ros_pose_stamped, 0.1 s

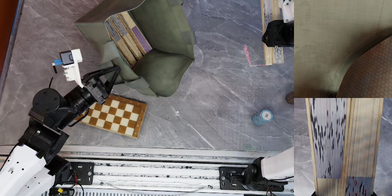R 395 -334 203, 39 4 -92, 6 -100 -2, 50. L 256 120 252, 72 -70 -2, -43 -47 77, 18. Camera -2 22 817, 31 2 -95, 3 -100 -1
right_pose: {position: {x: 0.3946, y: -0.3336, z: 0.2032}, orientation: {x: -0.980, y: -0.026, z: -0.199, w: 0.014}}
right_gripper: {position: 0.0500}
left_pose: {position: {x: 0.2562, y: 0.1197, z: 0.2516}, orientation: {x: 0.715, y: 0.041, z: 0.473, w: 0.514}}
left_gripper: {position: 0.0182}

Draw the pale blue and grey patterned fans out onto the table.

right_pose: {position: {x: 0.4029, y: -0.3550, z: 0.1501}, orientation: {x: -0.990, y: -0.029, z: -0.138, w: 0.018}}
right_gripper: {position: 0.0084}
left_pose: {position: {x: 0.2561, y: 0.1198, z: 0.2519}, orientation: {x: 0.714, y: 0.040, z: 0.474, w: 0.513}}
left_gripper: {position: 0.0000}
